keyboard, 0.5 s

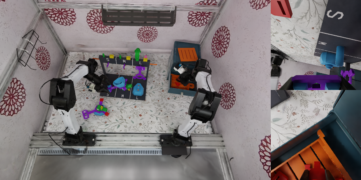R 320 838 547, -35 83 44, 69 -8 72, 23. L -170 855 475, 65 74 -17, 3 21 98, 63. Camera 972, 1 88 48, 100 -2 0

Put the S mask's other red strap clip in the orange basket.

R> a1 f1 x23 L> x41
